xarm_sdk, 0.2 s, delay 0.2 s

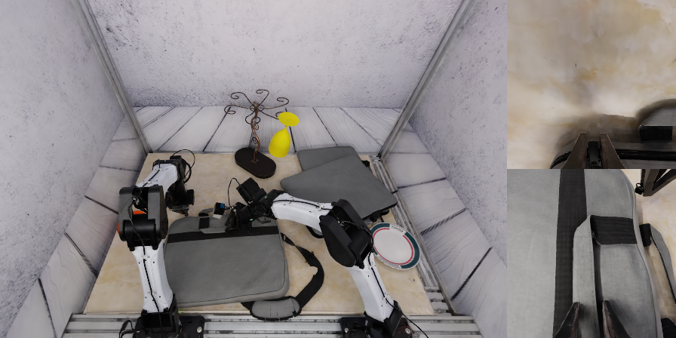R 312 149 63, -4 68 -74, 100 5 -1, 19. L 393 330 40, -2 0 -100, 14 -99 0, 10. Camera -128 63 876, 66 0 -75, 0 -100 1
right.set_servo_cartesian([312.2, 148.9, 63.5, -178.9, -42.6, 92.0])
right.set_gripper_position(178)
left.set_servo_cartesian([393.3, 329.9, 40.1, -179.8, 1.4, 8.2])
left.set_gripper_position(96)

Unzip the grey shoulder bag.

right.set_servo_cartesian([312.3, 149.0, 63.4, -178.9, -42.6, 92.0])
right.set_gripper_position(111)
left.set_servo_cartesian([388.9, 345.2, 40.0, -180.2, 0.9, 12.2])
left.set_gripper_position(0)
